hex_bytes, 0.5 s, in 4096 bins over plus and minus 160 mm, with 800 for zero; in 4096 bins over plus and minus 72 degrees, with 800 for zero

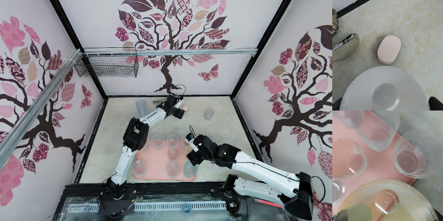R 147 739 292, -34 84 42, 75 -2 66, 83. L 85 799 637, 45 70 55, 78 -1 -63, 89. Camera 887, 0 78 62, 100 1 0

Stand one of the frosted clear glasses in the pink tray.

7717F48D480280A80120D80280283180080080001E
